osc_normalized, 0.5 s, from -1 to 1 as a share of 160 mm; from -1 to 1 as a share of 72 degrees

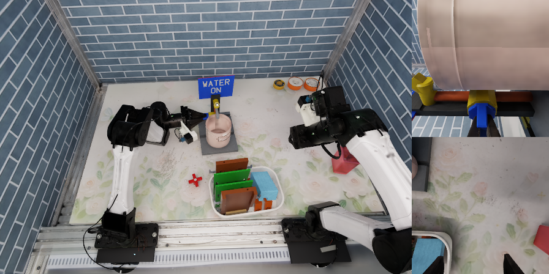R 236 -265 213, 46 8 -89, 17 -98 0, 59. L 444 44 84, 13 -99 0, 0 0 -100, 8. Camera -179 35 836, 57 0 -82, -3 -100 -2

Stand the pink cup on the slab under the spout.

[0.000, 0.000, 0.000, 0.000, 0.000, 0.000, -0.28, -0.001, 0.000, 0.001, 0.001, -0.001, 0.002, 1.00]
